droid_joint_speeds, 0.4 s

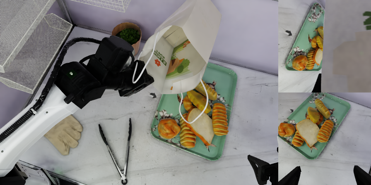R joints -28 72 67 -58 -36 -48, 301 -340 215, 59 35 -73, 51 -86 -1, 92. L joints -27 99 103 -49 15 -65, 399 52 287, 50 -55 -67, 30 -61 73, 1. Camera 144 6 789, 38 12 -92, 30 -95 0

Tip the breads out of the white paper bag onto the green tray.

[0.00, 0.00, 0.00, 0.00, 0.00, 0.00, 0.00, 0.37, -0.28, 0.00, -0.78, 0.50, -0.61, 1.00]
